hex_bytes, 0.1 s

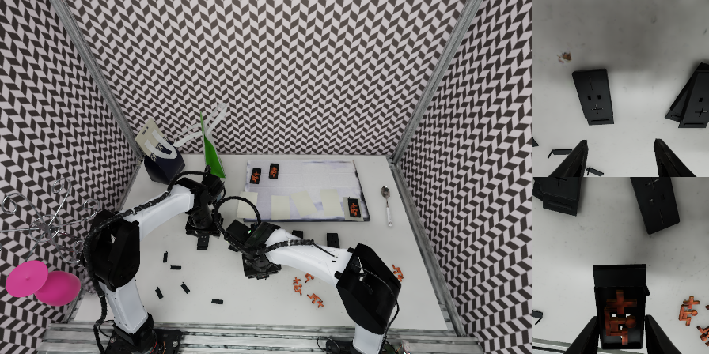R -27 802 304, -2 99 13, 98 0 18, 38. L -208 813 426, 0 100 -1, 100 0 -7, 61. Camera 881, -1 77 64, 100 2 0

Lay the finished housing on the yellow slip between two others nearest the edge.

86989B81C7ED7FF821A05800800800800800800571
